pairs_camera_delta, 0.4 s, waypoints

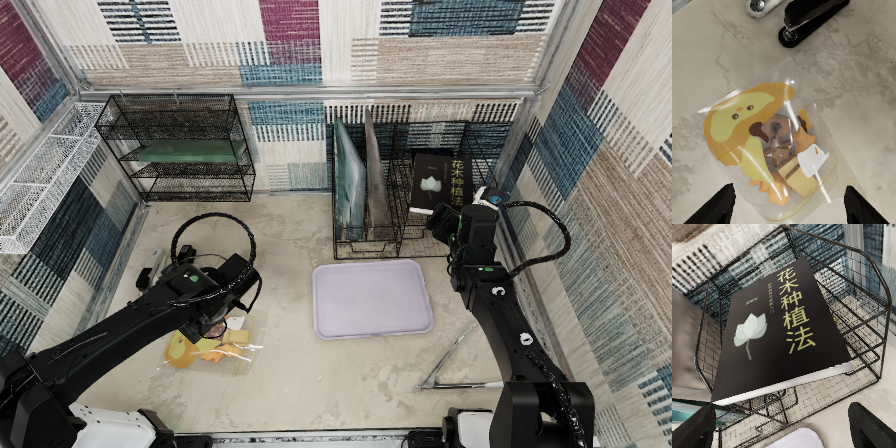R 267 -14 843, 11 -47 88, 87 47 14, 85. L -283 190 810, -36 25 90, 64 -63 43, 70. Camera 909, -2 -63 -77

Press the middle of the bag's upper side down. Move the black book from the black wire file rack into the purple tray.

R: position x=-1 y=-5 z=-2 rotation rx=+10.8 ry=-0.5 rz=+13.9 grip=-5 | L: position x=-46 y=-18 z=-20 rotation rx=+5.2 ry=-7.7 rz=+8.7 grip=+15
